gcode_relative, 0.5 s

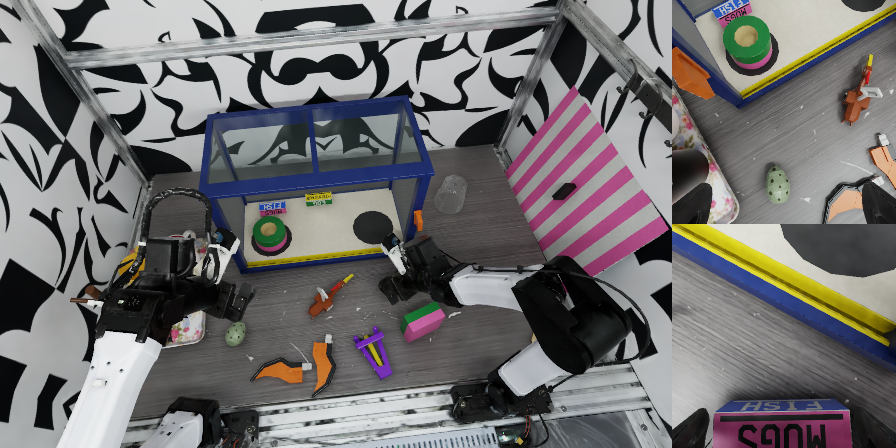R 305 -142 24, 48 30 -82, 53 -85 -1, 95. L 237 225 219, 50 -29 -82, -50 -86 0, 94. Camera -93 30 889, 56 -4 -83, -10 -99 -3

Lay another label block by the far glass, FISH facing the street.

T1 G91 G1 X0.3 Y-0.3 Z0.5 A0.0 B0.0 C0.0 S54.5
T2 G91 G1 X0.0 Y0.0 Z0.0 A0.0 B-0.1 C0.0 S95.2
